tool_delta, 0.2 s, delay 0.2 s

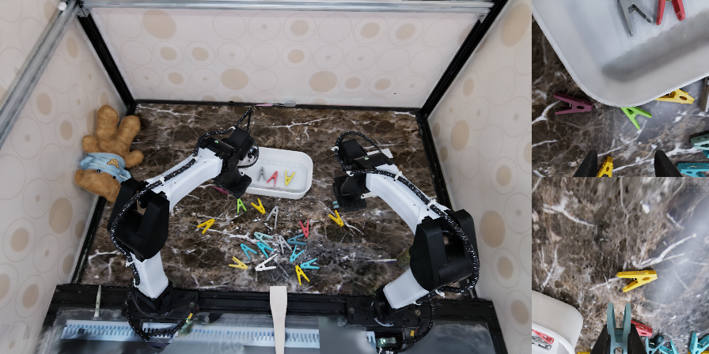R 230 858 409, -4 99 11, 23 12 -97, 15. L -87 859 455, 8 99 14, 82 2 -57, 44. Camera 961, 0 87 50, 100 0 0

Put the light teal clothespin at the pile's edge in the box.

R416383495520506434485 L423477503499492522508
